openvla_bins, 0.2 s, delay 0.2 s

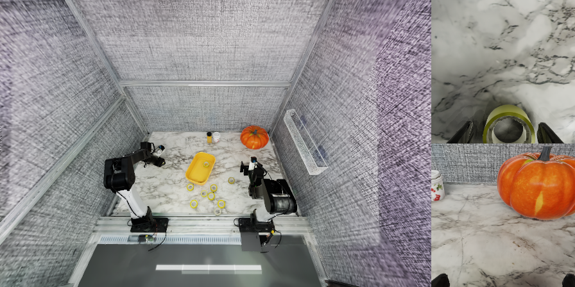R 235 135 909, -1 -58 81, 100 -3 -1, 93. L -421 143 1002, 18 31 93, 91 31 -28, 57. Camera 878, 0 -65 -76

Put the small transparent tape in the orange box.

128 128 128 128 128 128 253 127 128 128 129 128 127 71
